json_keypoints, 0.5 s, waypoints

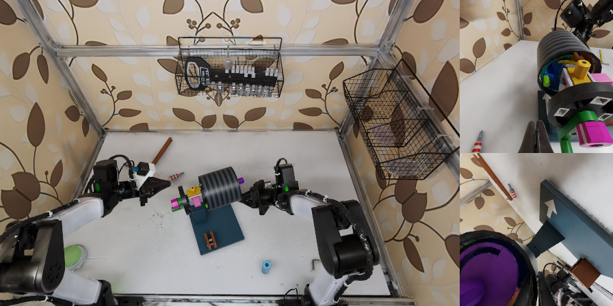R 326 -90 109, 18 89 -43, -64 -22 -74, 6. L 340 152 177, 34 -91 -25, -94 -35 -3, 0. Camera -112 -78 901, 63 3 -78, 2 -100 -2
{"right": {"points": [304.3, -196.8, 159.5, 334.5, -87.5, 118.1, 318.0, -93.3, 99.0]}, "left": {"points": [298.9, 260.6, 206.8, 330.5, 148.4, 176.3, 349.2, 155.3, 176.8]}}

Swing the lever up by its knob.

{"right": {"points": [305.0, -196.2, 160.9, 333.5, -88.0, 116.5, 320.7, -92.5, 101.7]}, "left": {"points": [279.0, 279.5, 168.8, 294.1, 161.4, 136.9, 346.3, 180.9, 138.3]}}
